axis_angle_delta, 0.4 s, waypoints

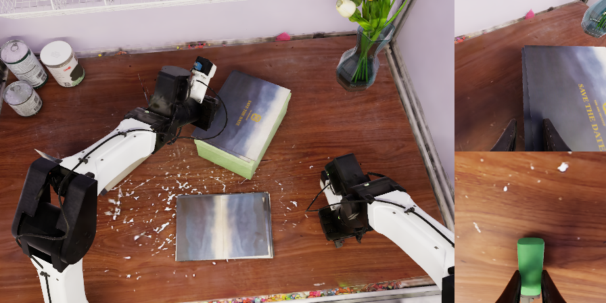R 223 -236 24, 4 1 -100, 23 -97 0, 23. L 509 50 107, 61 -48 -64, -52 -84 14, 30. Camera 9 -6 874, 43 2 -90, 1 -100 -2

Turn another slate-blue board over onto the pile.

right gripper: 4.5
left position: -0.2 -0.5 0.1; rotation: 0.21 -0.51 -0.83 0.6; gripper: 3.0
